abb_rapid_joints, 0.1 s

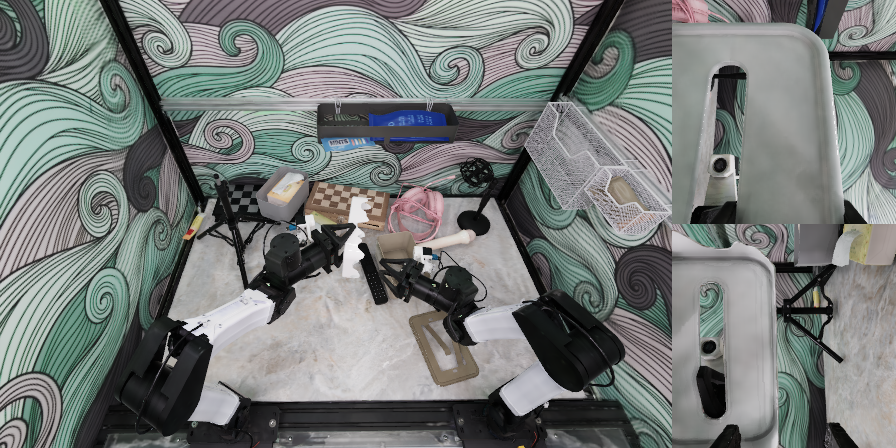R joints 26 92 23 66 -30 89, 315 -54 177, 55 83 -3, -2 -2 -100, 47. L joints -29 80 42 38 24 -89, 344 35 278, 60 -80 -1, 0 -2 100, 51. Camera -137 75 878, 65 -1 -76, -1 -100 0
T_ROB_R: MoveAbsJ [26.2,92.1,23.5,66.0,-30.2,89.2], vmax, fine, tool0;
T_ROB_R: g_MoveTo 47.4;
T_ROB_L: MoveAbsJ [-29.0,80.3,41.6,37.7,23.9,-88.9], vmax, fine, tool0;
T_ROB_L: g_MoveTo 51.0;

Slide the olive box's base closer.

T_ROB_R: MoveAbsJ [19.6,74.4,27.0,28.6,-41.1,69.0], vmax, fine, tool0;
T_ROB_R: g_MoveTo 76.2;
T_ROB_L: MoveAbsJ [-22.8,82.0,49.6,21.5,30.4,-71.4], vmax, fine, tool0;
T_ROB_L: g_MoveTo 10.2;
